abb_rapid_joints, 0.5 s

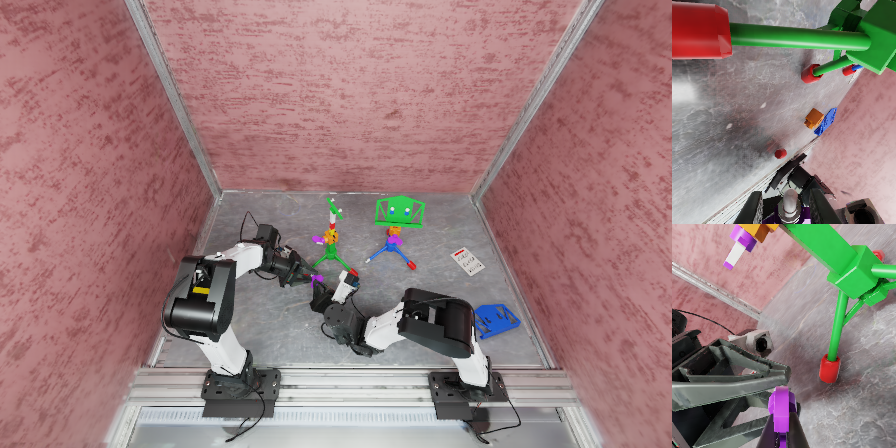R joints 72 121 49 58 44 65, 261 113 99, 88 45 -16, 15 -58 -80, 6. L joints -7 98 53 -32 55 -42, 291 134 96, 3 -83 -56, 46 -49 74, 30. Camera -120 75 863, 63 -2 -78, 0 -100 3
T_ROB_R: MoveAbsJ [71.5,120.9,49.2,58.3,43.7,65.1], vmax, fine, tool0;
T_ROB_R: g_MoveTo 6.4;
T_ROB_L: MoveAbsJ [-6.7,97.9,52.6,-31.9,55.3,-41.6], vmax, fine, tool0;
T_ROB_L: g_MoveTo 29.7;

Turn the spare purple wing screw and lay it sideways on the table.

T_ROB_R: MoveAbsJ [71.6,120.8,49.4,57.7,43.7,64.6], vmax, fine, tool0;
T_ROB_R: g_MoveTo 0.0;
T_ROB_L: MoveAbsJ [-2.7,96.7,55.3,-43.6,56.2,-35.0], vmax, fine, tool0;
T_ROB_L: g_MoveTo 30.9;
